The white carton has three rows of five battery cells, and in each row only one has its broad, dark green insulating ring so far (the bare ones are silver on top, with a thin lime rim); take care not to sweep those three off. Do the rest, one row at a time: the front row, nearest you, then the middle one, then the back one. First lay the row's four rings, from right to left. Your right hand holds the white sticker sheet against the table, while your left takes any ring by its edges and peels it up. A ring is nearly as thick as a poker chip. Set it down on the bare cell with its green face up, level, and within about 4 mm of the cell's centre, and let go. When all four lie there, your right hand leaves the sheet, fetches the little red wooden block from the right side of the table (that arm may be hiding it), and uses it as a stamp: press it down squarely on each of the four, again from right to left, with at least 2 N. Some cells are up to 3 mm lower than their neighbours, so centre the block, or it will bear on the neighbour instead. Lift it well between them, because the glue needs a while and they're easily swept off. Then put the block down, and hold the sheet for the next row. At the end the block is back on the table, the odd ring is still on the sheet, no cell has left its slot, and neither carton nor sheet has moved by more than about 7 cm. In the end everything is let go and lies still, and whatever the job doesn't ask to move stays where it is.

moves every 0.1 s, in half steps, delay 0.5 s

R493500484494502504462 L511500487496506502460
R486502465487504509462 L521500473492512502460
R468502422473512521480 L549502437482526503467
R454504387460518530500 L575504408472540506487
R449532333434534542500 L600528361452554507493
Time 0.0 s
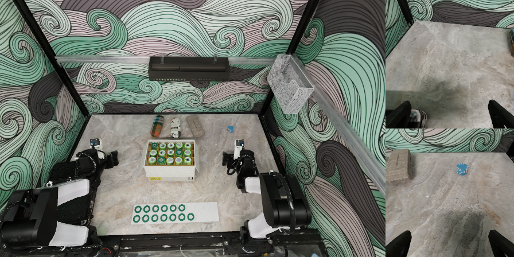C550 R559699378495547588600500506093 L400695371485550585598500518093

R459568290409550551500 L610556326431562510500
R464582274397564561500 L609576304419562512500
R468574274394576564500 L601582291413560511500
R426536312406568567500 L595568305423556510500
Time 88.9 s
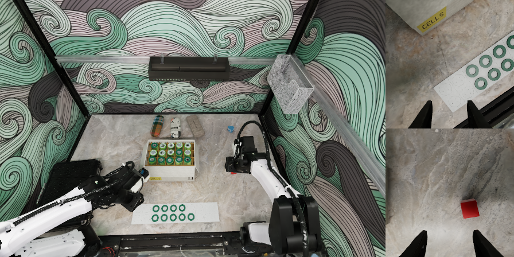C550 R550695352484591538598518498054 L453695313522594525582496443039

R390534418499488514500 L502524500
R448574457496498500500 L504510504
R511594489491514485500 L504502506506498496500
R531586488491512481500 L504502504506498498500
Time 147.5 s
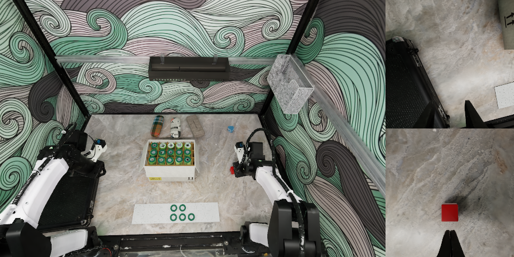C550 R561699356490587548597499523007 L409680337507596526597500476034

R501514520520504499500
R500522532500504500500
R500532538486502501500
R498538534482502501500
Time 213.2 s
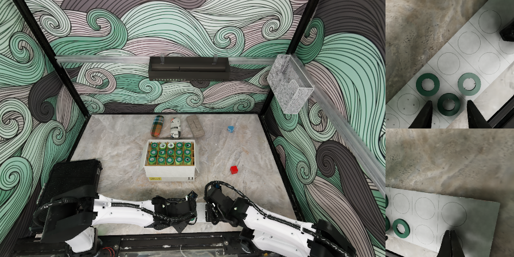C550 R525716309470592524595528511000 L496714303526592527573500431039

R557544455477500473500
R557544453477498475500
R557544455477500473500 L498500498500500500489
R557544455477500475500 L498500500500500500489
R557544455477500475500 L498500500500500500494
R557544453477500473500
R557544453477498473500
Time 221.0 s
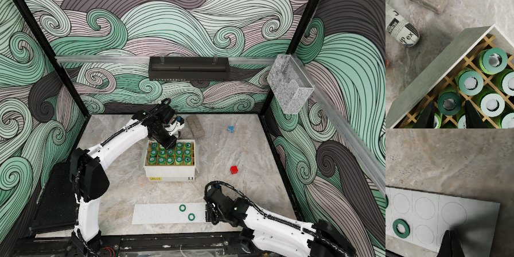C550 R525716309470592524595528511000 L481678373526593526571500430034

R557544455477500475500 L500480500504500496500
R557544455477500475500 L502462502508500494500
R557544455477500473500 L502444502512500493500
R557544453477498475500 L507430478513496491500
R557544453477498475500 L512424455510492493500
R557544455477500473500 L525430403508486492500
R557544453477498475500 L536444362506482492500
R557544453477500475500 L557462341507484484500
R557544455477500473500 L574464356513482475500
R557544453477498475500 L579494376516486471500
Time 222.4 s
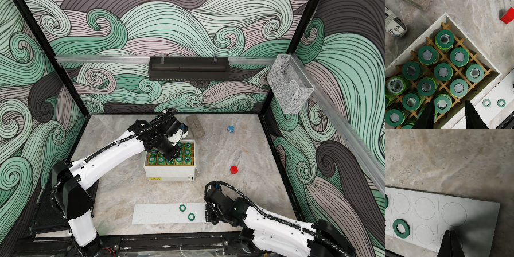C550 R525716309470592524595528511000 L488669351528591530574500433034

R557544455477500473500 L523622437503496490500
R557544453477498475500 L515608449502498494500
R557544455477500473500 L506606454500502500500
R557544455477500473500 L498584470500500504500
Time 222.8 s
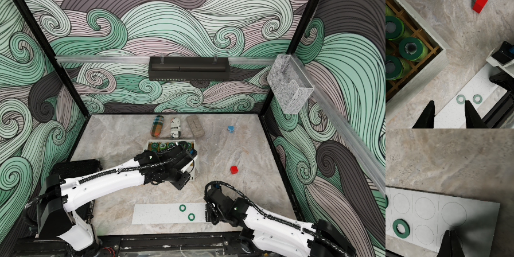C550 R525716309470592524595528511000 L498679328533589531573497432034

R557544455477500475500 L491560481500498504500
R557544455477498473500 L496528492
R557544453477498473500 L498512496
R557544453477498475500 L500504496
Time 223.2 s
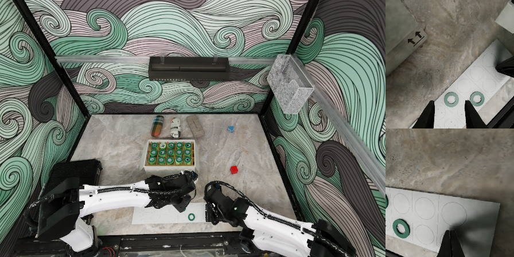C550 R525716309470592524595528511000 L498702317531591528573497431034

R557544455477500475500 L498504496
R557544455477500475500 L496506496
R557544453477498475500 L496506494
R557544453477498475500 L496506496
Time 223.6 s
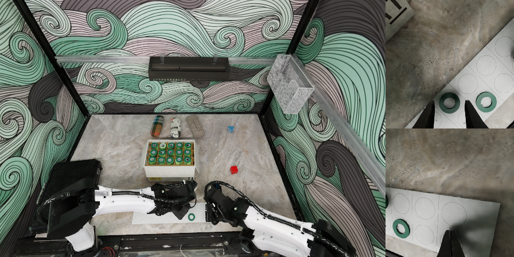C550 R525716309470592524595528511000 L497711314528592526573498431034

R557544453477498475500 L496502496
R555544453477498475500
R555544453477498475500
R557544453477498473500
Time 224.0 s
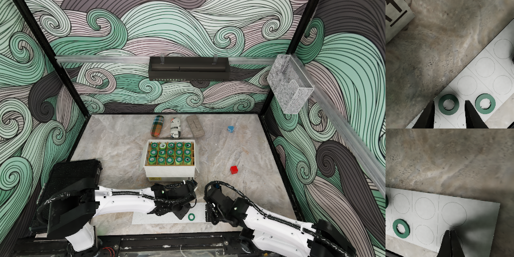C550 R525716309470592524595528511000 L497711314529592527573498432034

R557544453477500475500
R557544453477500475500
R557544455477500475500
R557544455477500473500
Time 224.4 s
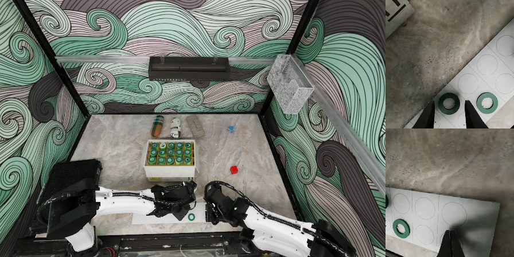C550 R525716309470592524595528511000 L497712313528592528573498432034

R557544453477500473500
R557544453477500475500
R557544455477500473500
R557544455477498473500
R557544455477498475500
R557544455477500475500
R557544453477500475500 L500504498500502502506
R555544453477498475500 L498514496500502504506
R557544453477498475500 L496520496
R557544453477500475500 L494524496498502506500
R557544453477498475500 L494526498498500508500
R557544453477498475500 L496524500498500508500
R557544453477500475500 L496524500498500508500
R557544453477498475500 L496522500498500508500
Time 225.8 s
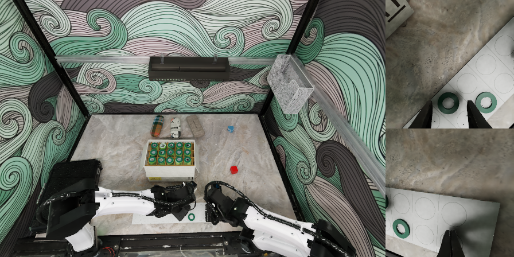C550 R525716309470592524595528511000 L497712313528592528573498431039

R557544453477498475500 L498520500498500506500
R557544453477500475500 L498518500498500506500
R555544453477498475500 L498514500
R557544453477498475500 L502506502
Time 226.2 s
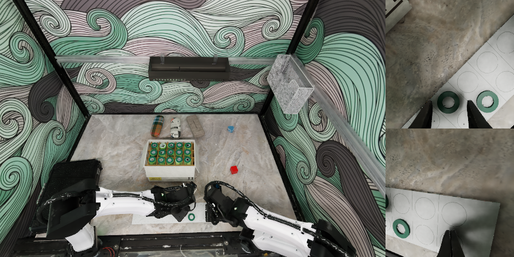C550 R525716309470592524595528511000 L496713313528592527573499431039

R557544453477500475500
R557544453477498475500
R557544453477498475500
R557544453477500475500
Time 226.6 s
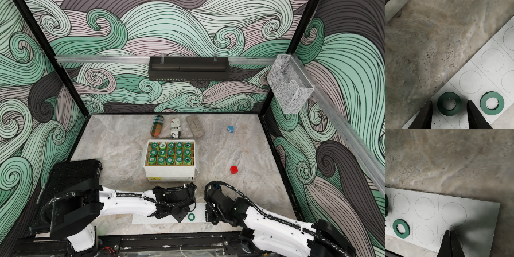C550 R525716309470592524595528511000 L495715312525593527573500431039

R555544453477498475500
R557544453477498473500 L500500500500500500489
R557544455477500473500 L500500500500502500489
R557544455477500475500 L500500500500502500494
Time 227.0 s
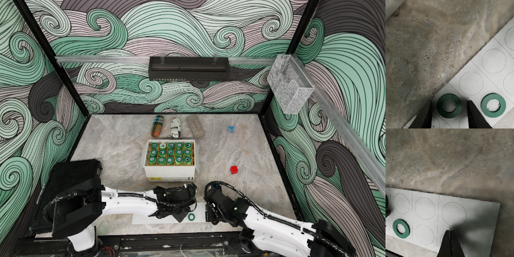C550 R525716309470592524595528511000 L496716312525593527573500431039

R557544455477500475500
R557544455477500475500
R557544453477498475500
R557544453477498475500 L510494493493504490500
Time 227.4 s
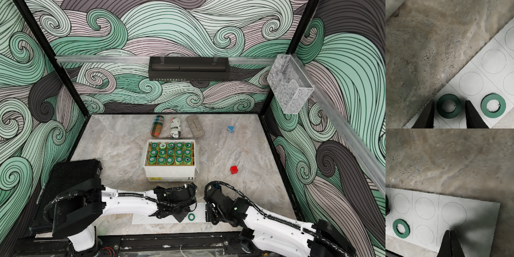C550 R525716309470592524595528511000 L496716313525593527573500431032

R557544453477498475500 L521486489485506479500
R555544453477498475500 L519474489484504471500
R555544453477498475500 L515460491484502467500
R555544453477498475500 L499446490493502474500
R557544453477500473500 L482438491505500486500
R557544453477500473500 L458432492502502504500
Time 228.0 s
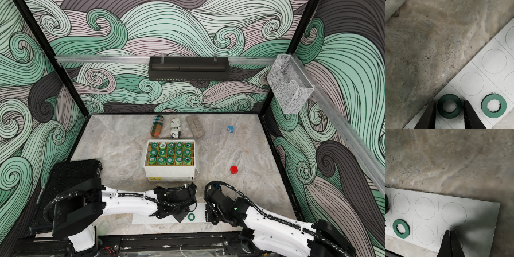C550 R525716309470592524595528511000 L496716313525593526572500431030

R557544455477500475500 L437434489497506520500
R557544455477498475500 L432406502495510526500
R557544455477498473500 L439374517497514524500
R557544453477498475500 L459346548503518510500
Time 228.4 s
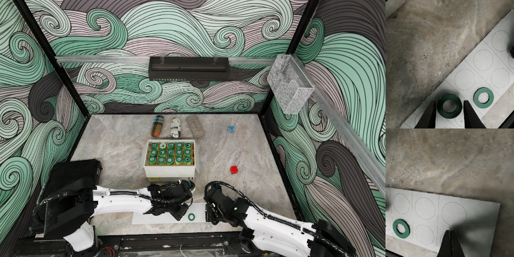C550 R525716309470592524595528511000 L496711312535592520571488431030

R557544453477498475500 L472342567506520500500
R557544453477498475500 L463376596508518500500
R555544453477498475500 L454408618508514500500
R557544453477498475500 L435460629504510508500
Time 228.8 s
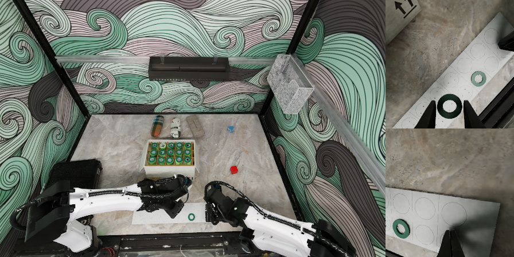C550 R525716309470592524595528511000 L491699312530593520570492429030

R557544453477498475500 L427496630499508514500
R557544453477498475500 L431510626499504512500
R555544453477498475500 L439506625500502508500
R555544453477498475500 L456498612504500500500
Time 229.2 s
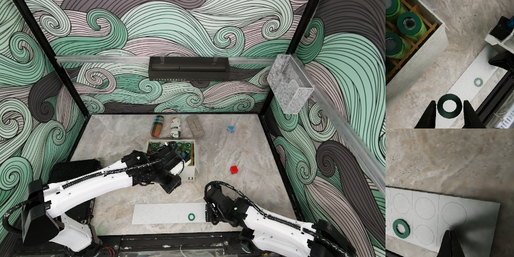C550 R525716309470592524595528511000 L489673328535590525567495426030

R557544453477498475500 L469496600506498496500
R557544453477500475500 L479506557502500498500
R557544453477498475500 L486514529498502498500
R557544453477498475500 L496512508
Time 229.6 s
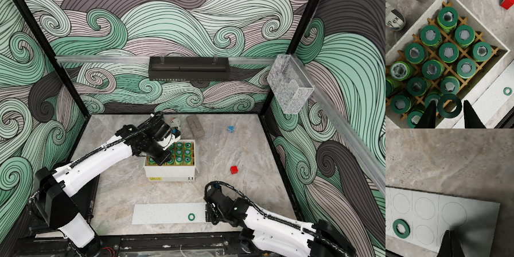C550 R525716309470592524595528511000 L477671353529592528570500428030

R557544453477500475500 L502504504
R555544453477498475500 L502502502
R557544453477498475500 L504502502
R557544455477500475500 L502502502
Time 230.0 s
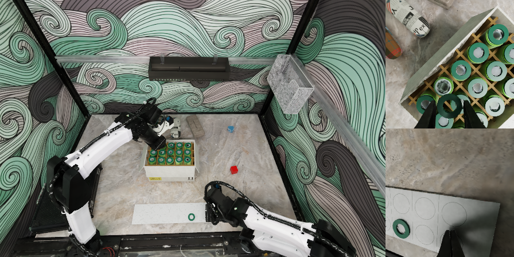C550 R525716309470592524595528511000 L470672368526592530572502431030

R557544453477498475500 L502502502
R555544453477498475500
R555544453477498475500
R557544453477498475500
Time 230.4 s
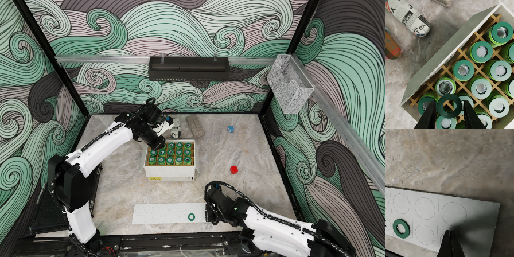C550 R525716309470592524595528511000 L470673369526592530571502430030

R557544453477500475500
R557544453477498475500 L500504500
R557544453477498475500 L498504500
R557544453477500475500 L498504498
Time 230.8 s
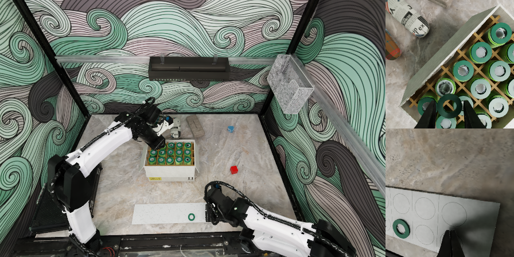C550 R525716309470592524595528511000 L470673369528592529571501430030

R555544453477498475500 L498504498
R557544453477498473500
R557544453477500473500
R557544455477500475500
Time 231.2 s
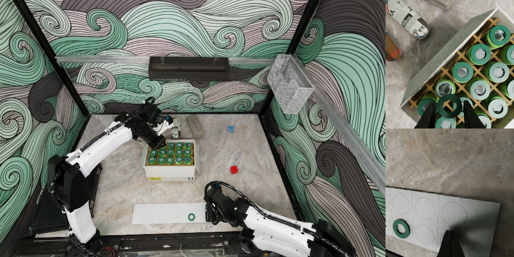C550 R525716309470592524595528511000 L470673369528591530571501430030

R557544455477500475500
R557544455477498473500 L501508510498498502500
R557544453477498475500 L505518520
R557544453477498475500 L505524522496498504500
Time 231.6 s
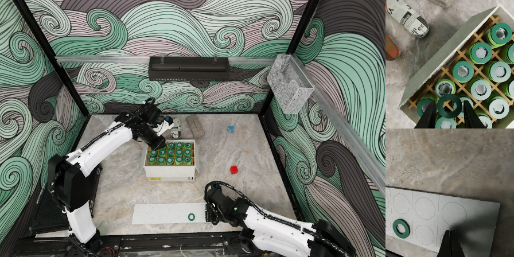C550 R525716309470592524595528511000 L470673369528592529571501430030

R557544453477500475500 L505518522
R557544453477498475500 L503502516500498500500
R557544453477498475500 L501494512
R557544453477500475500 L502494508
R555544453477498475500 L502494508
R557544453477498475500 L502494506
R557544455477500475500 L502494506
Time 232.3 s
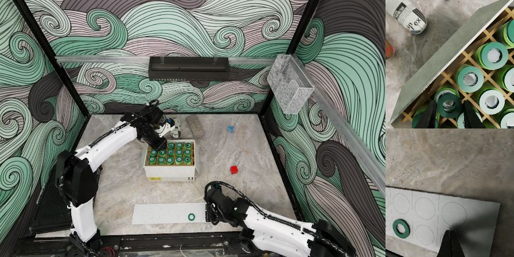C550 R525716309470592524595528511000 L471679371526593525571499430030

R557544453477500475500 L502492506
R555544453477498475500 L502492506
R557544453477498475500 L502494506
R557544453477500475500 L502494504
R557544453477498473500 L500494502
R557544453477498475500 L500494502
R557544455477500475500
R557544455477500475500
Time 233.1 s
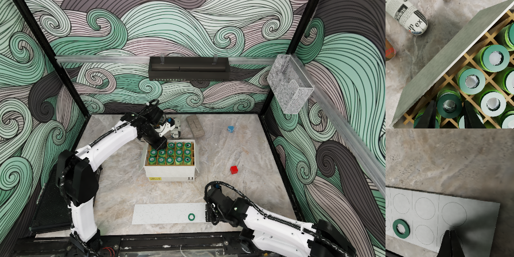C550 R525716309470592524595528511000 L471679372526593526572499430030

R555544453477498475500
R557544453477498475500
R557544453477498475500 L498500498500500502504
R557544453477500475500
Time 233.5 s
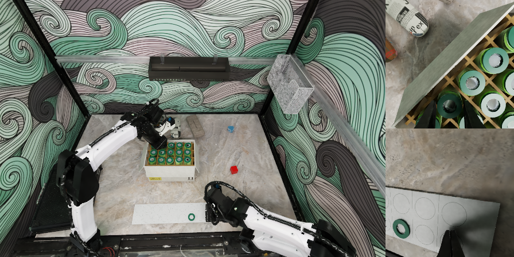C550 R525716309470592524595528511000 L471678372526593526572500430030

R555544453477498475500
R557544453477498475500
R557544453477500473500
R557544453477498475500
R557544455477500475500
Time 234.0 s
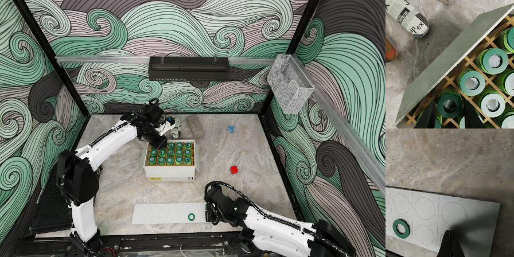C550 R525716309470592524595528511000 L471678372526593527572500430032

R557544455477500473500
R555544453477498475500
R557544453477498475500
R557544455477500473500
R557544453477500475500
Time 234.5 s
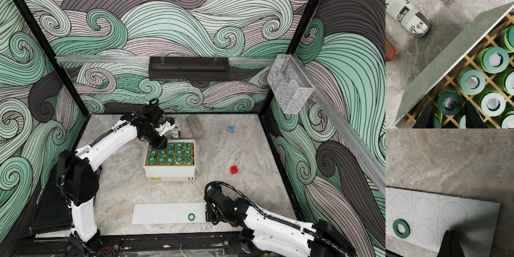C550 R525716309470592524595528511000 L471678372526593526572500430034

R557544455477500475500
R557544455477500473500
R517504487494500496500 L502490500502500498500
R479462519511500517500 L502480500504500496500
R471440524519502527500 L502462500508500494500
R467426526524500533500 L502446500512500493500
R485414525521486515500 L479434489510492493500
R503412522515472491500 L455422476510484493500
R547424565518466469500 L411434451506472494500
R583446603522464459500 L372460429502464496500
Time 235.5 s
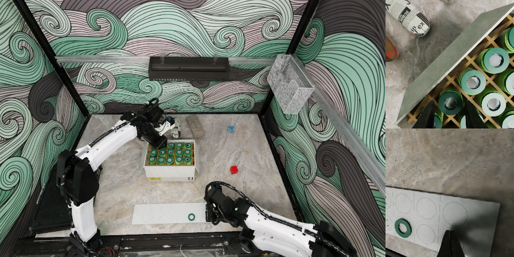C550 R524715309468591526595530512000 L471678373526593527572500430034

R621480627519470449500 L348498414498460500500
R623492629517468447500 L349516412496462500500
R612494622510472456500 L356528414498466500500
R604490622510480466500 L360534416498468500500
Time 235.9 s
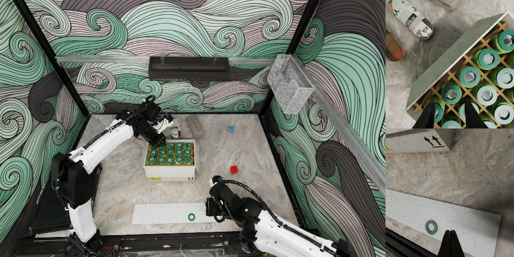C550 R522701316458583537591537520000 L468671371527591531574501432034

R584486609509486480500 L368536421500470500500
R567486598509490488500 L376536423500474500500
R544492566504492496500 L397532436502480500500
R530500544500496500500 L415528447502484498500
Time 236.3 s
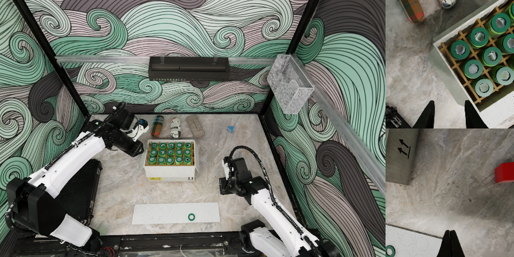C550 R543699337481589541597511520000 L444670357520592533586500449034

R511496525 L444520463502490496500
R499492516502494504500 L461516474502492496500
R495488514504494504500 L485510485
R495488512504494504500 L499508490
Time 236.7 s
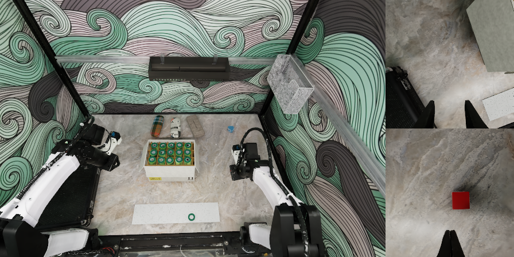C550 R559700352492591541598499521000 L420676344511593534595501468034

R495488512504496504500 L506504494502504496500
R495488510502496506500 L506504494502504496500
R495490510502496504500 L506504494502504496500
R496494506 L506504494502504496500
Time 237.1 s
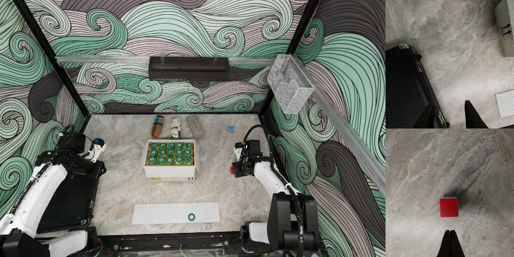C550 R562701354493592540598498521000 L409679339507594535597501478034

R496502498 L506502496
R498506496
R500504496
R500502496
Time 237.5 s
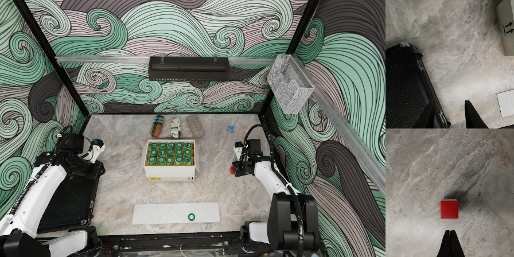C550 R562700356492591541598498522000 L408679338507594534597501477034

hold
hold
hold
hold
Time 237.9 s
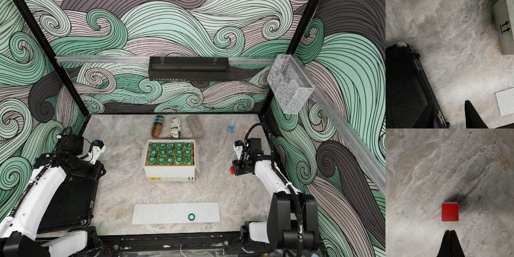C550 R561700356491590542597499523000 L409679338509593535597500476034

hold
R500500502504502500540
R502502502508502500540
R502504504518502499540
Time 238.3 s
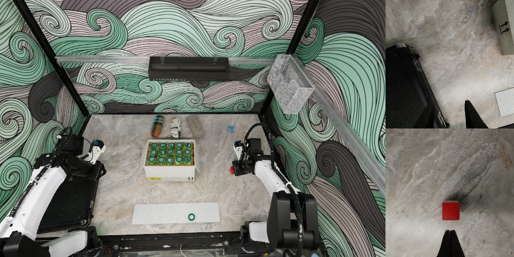C550 R561700356490591541597500524000 L409680338509593535597500476034

R502508504528502500516
R502512502534502498509
R502512508538502498500
R501520522520502499500
R500528532502500500500
